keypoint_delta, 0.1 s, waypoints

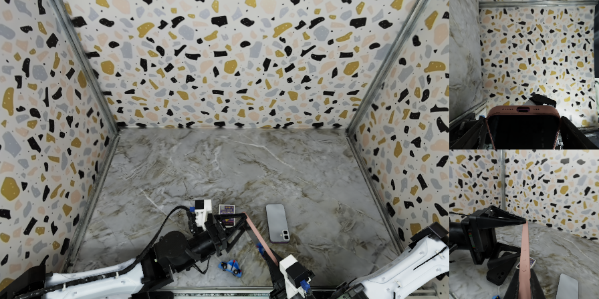R 115 604 193, -49 2 87, 87 -8 49, 9. L 51 628 282, 88 -7 48, -5 -100 -4, 74. Camera 889, 1 76 65, 100 -1 0

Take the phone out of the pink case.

R500499501495496497518494508 L500501500500507501500488500
